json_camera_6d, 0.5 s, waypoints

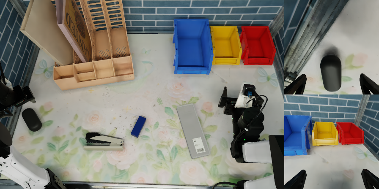R 357 -12 810, 19 -78 59, 98 10 -18, 88. L -468 49 856, 2 41 91, 82 -53 22, 88. Camera 837, -4 -46 -89
{"right": {"position": [0.357, -0.012, 0.810], "rotation": [-0.077, -0.615, -0.785, 0.979, 0.105, -0.178], "gripper": 0.088}, "left": {"position": [-0.468, 0.049, 0.856], "rotation": [-0.570, -0.745, 0.347, 0.821, -0.528, 0.216], "gripper": 0.088}}

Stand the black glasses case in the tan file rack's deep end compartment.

{"right": {"position": [0.357, -0.012, 0.810], "rotation": [-0.077, -0.615, -0.785, 0.979, 0.104, -0.178], "gripper": 0.088}, "left": {"position": [-0.461, 0.083, 0.890], "rotation": [-0.608, -0.699, 0.377, 0.793, -0.557, 0.245], "gripper": 0.088}}
